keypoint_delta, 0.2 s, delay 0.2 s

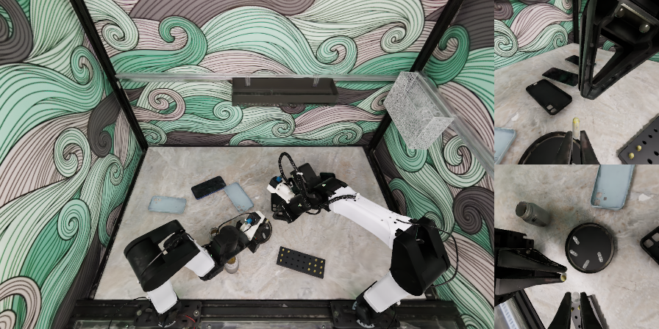R 104 758 409, -58 81 8, 62 38 68, 10. L 61 792 392, 74 21 63, 65 1 -76, 10. Camera 908, 0 77 64, 100 0 0

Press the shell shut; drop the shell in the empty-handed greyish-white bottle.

R491499505488487486477486483 L500500500497499503503500497
